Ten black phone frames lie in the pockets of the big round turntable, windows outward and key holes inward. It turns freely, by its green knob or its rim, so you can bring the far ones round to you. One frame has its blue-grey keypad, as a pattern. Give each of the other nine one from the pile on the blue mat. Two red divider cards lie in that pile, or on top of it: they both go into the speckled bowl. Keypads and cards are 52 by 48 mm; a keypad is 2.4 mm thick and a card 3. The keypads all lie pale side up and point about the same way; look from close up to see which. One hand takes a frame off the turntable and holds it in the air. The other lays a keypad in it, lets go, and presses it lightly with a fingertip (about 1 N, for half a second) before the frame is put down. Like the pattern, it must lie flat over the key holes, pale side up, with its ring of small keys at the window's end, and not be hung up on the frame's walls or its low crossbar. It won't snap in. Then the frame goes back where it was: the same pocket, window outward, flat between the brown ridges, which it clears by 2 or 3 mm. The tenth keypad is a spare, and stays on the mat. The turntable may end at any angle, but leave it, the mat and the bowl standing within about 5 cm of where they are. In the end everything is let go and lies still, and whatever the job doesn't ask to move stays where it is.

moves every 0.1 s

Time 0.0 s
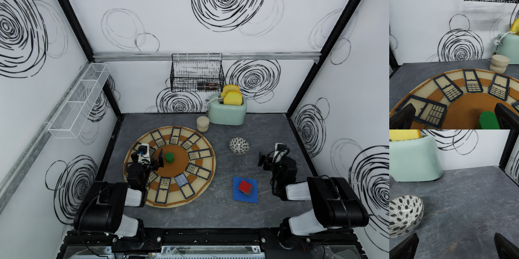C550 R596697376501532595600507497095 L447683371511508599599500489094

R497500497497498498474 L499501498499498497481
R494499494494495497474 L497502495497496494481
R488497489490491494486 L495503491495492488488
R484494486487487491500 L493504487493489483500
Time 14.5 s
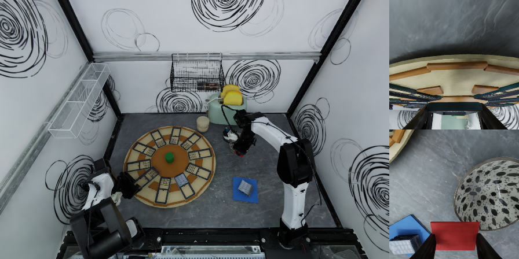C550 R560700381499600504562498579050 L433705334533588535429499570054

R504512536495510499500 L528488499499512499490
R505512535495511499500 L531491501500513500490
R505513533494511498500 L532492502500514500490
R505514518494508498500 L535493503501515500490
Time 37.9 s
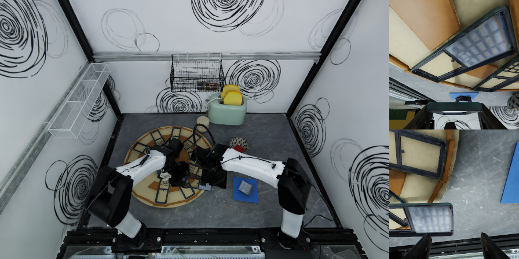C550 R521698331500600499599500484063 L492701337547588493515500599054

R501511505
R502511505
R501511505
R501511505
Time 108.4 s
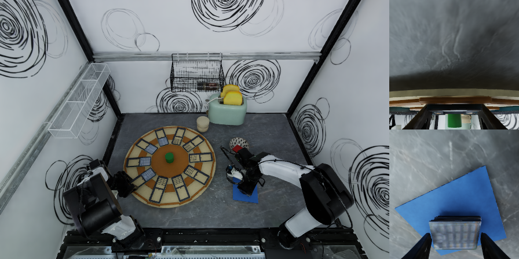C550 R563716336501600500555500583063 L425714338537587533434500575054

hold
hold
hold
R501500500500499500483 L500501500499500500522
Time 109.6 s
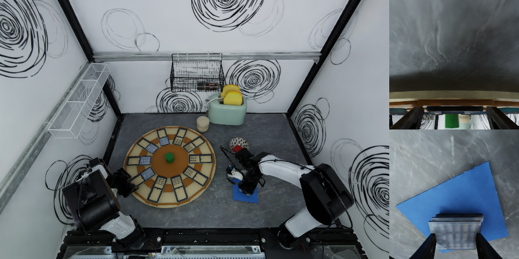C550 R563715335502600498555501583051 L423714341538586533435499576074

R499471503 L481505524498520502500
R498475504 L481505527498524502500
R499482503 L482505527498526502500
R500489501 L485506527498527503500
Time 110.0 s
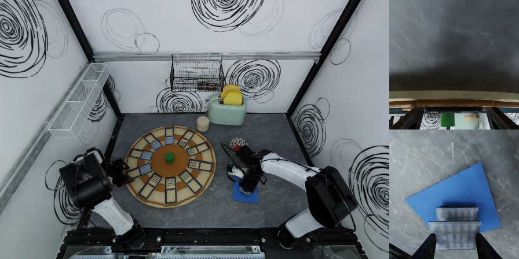C550 R563711336501600499555500583051 L417714353545586526452499588074

R500490502 L486506528498527503500
R499490503 L488506528498528504500
R498491504 L489506530498528504500
R498491504 L492507524498525504500
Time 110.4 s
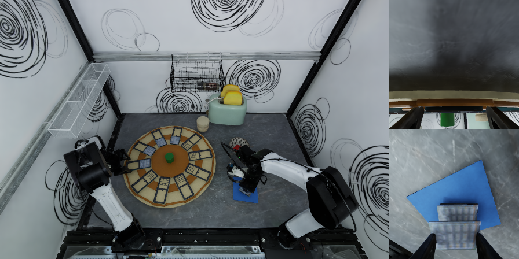C550 R563710336501600499555500583051 L413714366550585515473498596074

R499494504 L494507517498521504500
R500497502 L496506504498515504500
L497505495496510503500
L505493492496507503500
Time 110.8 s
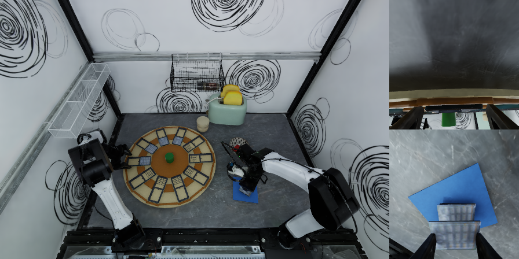C550 R563708336501600500555500583051 L413714370550586511485496599074

L511480493496505503500
L513475495497504503500
L518467498498503502500
L519461500
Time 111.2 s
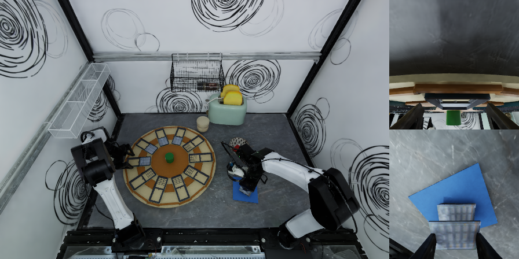C550 R563708336501600500555500584051 L417711369550586506489500599074

L513465494500497502500
L508473488500493502500
L503482475499486501500
L501489468499481501500
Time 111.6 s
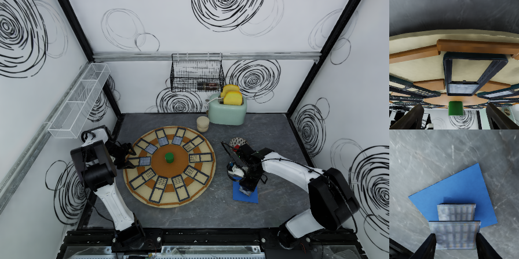C550 R563708336501600500555500584051 L421706364549587507483502599074

L497490465501477501500
L494489468503475502500
L496489470504475502500
L498490471504476502500
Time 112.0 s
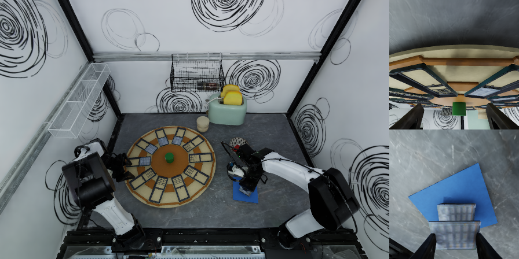C550 R563708336501600500555500584051 L422705350545588517460503592074

L499492483503482501500
L500492486503484501500
L501494488503486501500
L503494482502486501500
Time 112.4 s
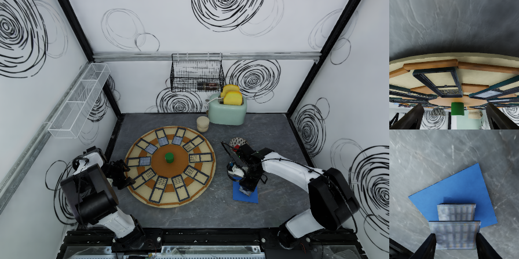C550 R563708336501600500555500584051 L423705343541588524446502584074

L501492486502488501500
L501496492502490501500
L501501496502492500500
L502504496501494500500
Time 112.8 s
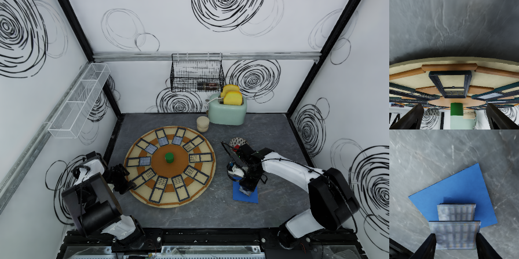C550 R563708336501600500555500584051 L424705339539588528439502579074

L501502498502495501500
L500501499503495501500
L501500499503495501500
L501500499502496501500
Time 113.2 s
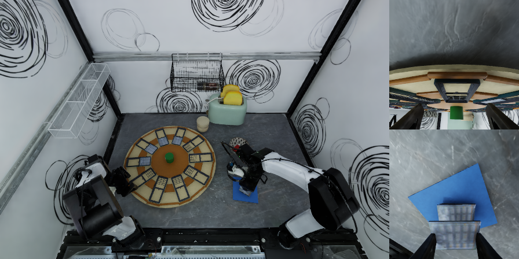C550 R563708336501600500555500584051 L426708338538588529435502576074

L500498500502497501500
L499496502502498501500
L498495502
L499495502
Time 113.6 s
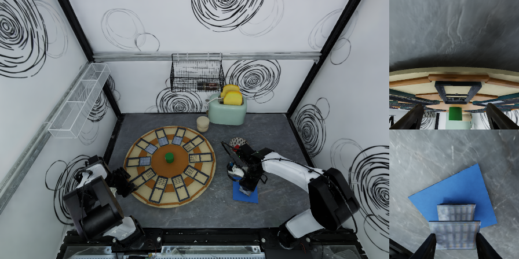C550 R563708336501600500555500584051 L426708338537588530434502575074

L499495501
L499495501
L499496501
L500497500
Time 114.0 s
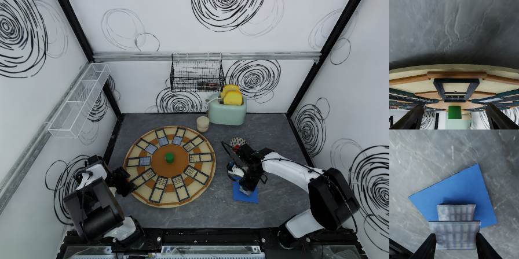C550 R563708336501600500555500584051 L425707338536588532434500575074

hold
hold
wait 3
L500505500
L500509500
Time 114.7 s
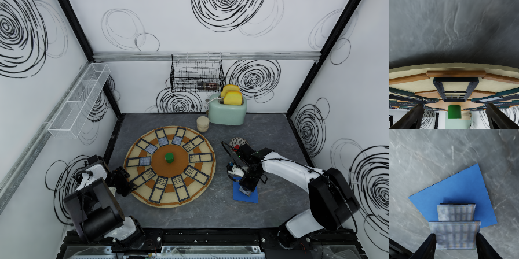C550 R563708336501600500555500584051 L425707338536588532434500575074

L500510500
L499512501500501500500
L498513502
L498514502
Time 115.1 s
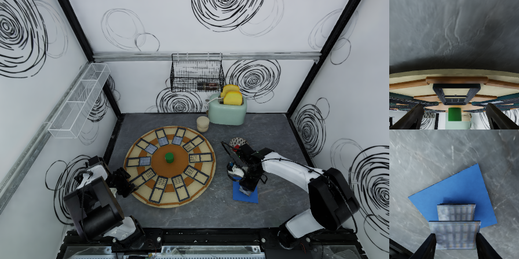C550 R563708336501600500555500584051 L425709338536588532434500575074

L499515501
L499514502
L499511502
L499509502
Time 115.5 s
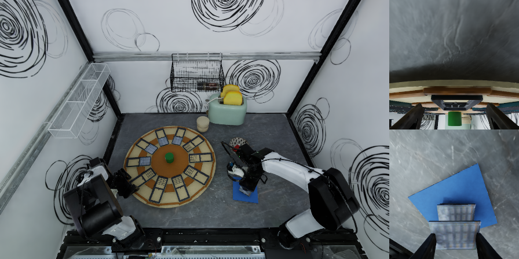C550 R563708336501600500555500584051 L425712338536588532434500575074

L499507502
L500507501
L500506500
L500506500
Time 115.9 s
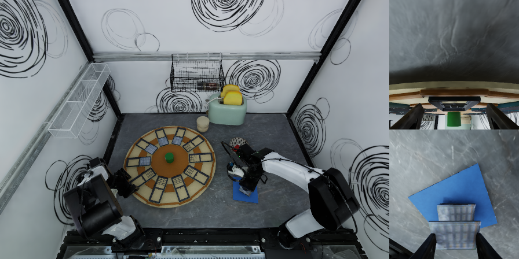C550 R563708336501600500555500584051 L425712339536588532434499575074

L500506499
L500506499
L500505499
L500502500
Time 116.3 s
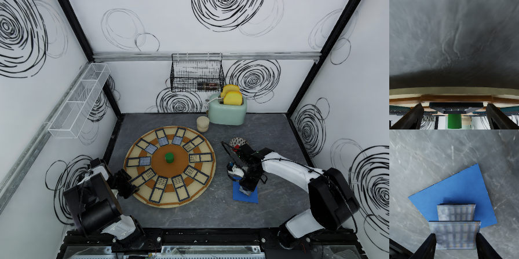C550 R563708336501600500555500584051 L425714338536588532434500575074

hold
hold
R490494499 L500500500500500500470
R481488499 L500500500500500500470
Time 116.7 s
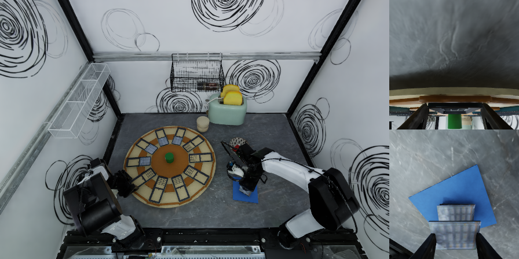C550 R561707337500600501554499584051 L425714338536588532434500575058

R470482498500504500500 L500500500500500500483
R465481495498508499500 L500500500500500500491
R478488492497509498500 L500500500500500500491
R486494491496516498500 L500495500500500500491
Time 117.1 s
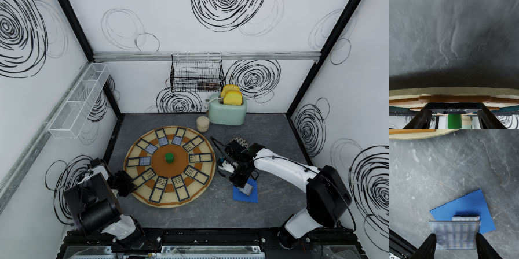C550 R550701338498600503557499582051 L425714338536588532434500575054

R491498490496522497500 L500489500
R488498491496527497500 L501478500
R483497493497528498500 L502467501
R484497494498530499500 L515464501501505501490
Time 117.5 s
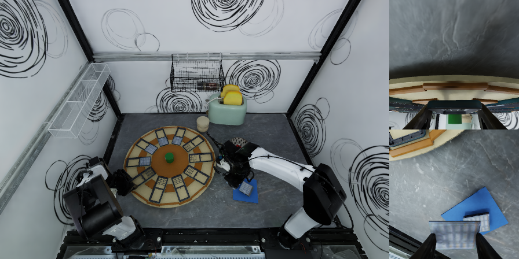C550 R545700336499600502573500568051 L425709339536588532435499576054

R484497494498531498500 L529468500501511500490
R485498493497529498500 L543479496499515499490
R486498494498527498500 L547487496498516499490
R490499494498524498500 L542490497498514499490
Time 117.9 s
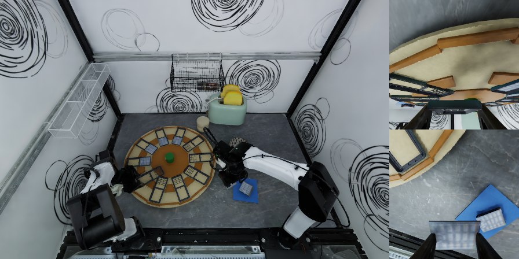C550 R539698336499600501588501548051 L437704339541587526449499586054

R491499494498523498500 L542493497499514500490
R490499494498523498500 L542494496499513500490
R489500495498521498500 L540495496499512500490
R489500495498521498500 L539495497499512500490
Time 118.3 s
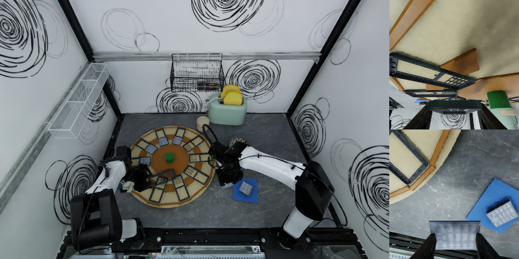C550 R535697335499600501595501530051 L451703338546587517465500594054

R489500495498522498500 L540496498500513501490
R490500494498521498500 L538496500501512501490
R489500494498521498500 L538496502501512501490
R489500494498521498500 L539495504501512501490
